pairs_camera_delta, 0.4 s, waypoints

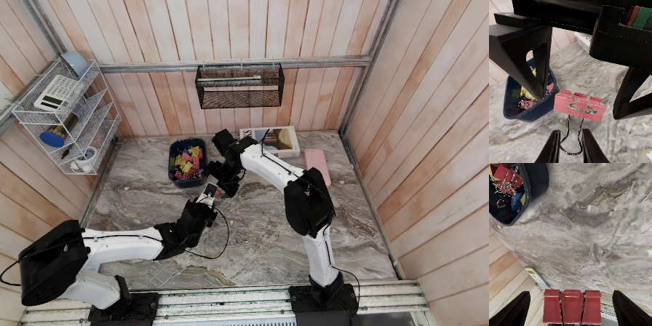R -109 90 853, -51 57 65, 78 62 7, 81. L -132 122 832, 13 -48 87, 90 42 10, 20. Camera 857, -2 -64 -77

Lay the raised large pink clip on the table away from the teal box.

R: position x=-1 y=+9 z=+2 rotation rx=-1.5 ry=+0.1 rz=-0.7 grip=-5 | L: grip=-13
